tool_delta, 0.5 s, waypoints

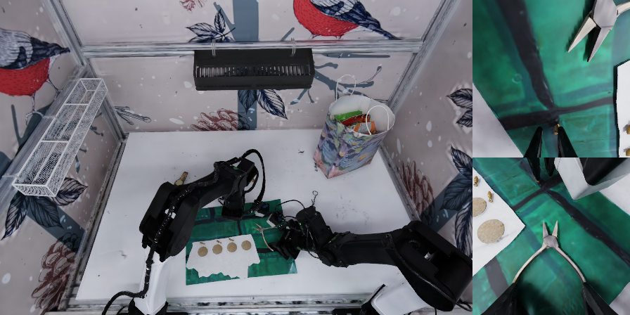R 126 867 372, -60 70 39, 55 0 84, 65. L -14 859 452, 2 100 3, -15 3 -99, 16. Camera 886, -1 77 64, 100 1 0

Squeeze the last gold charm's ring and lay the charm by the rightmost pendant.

R500499500500500500501 L496509512495498501501
